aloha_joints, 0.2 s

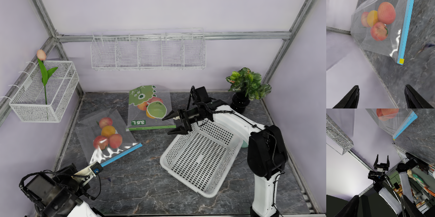R joints 26 116 94 -34 -76 73, 336 38 224, -29 94 -20, -53 -33 -78, 63. L joints 59 28 39 -63 35 105, 160 377 177, 75 12 -65, -53 -47 -70, 63. Camera -113 62 872, 64 -1 -77, -1 -100 0
[1.025, 0.489, 0.677, -1.102, 0.605, 1.825, 0.70, 0.451, 2.019, 1.648, -0.592, -1.326, 1.272, 0.70]

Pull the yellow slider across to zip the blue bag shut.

[1.030, 0.486, 0.696, -1.119, 0.641, 1.846, 0.70, 0.451, 2.019, 1.648, -0.591, -1.326, 1.273, 0.71]
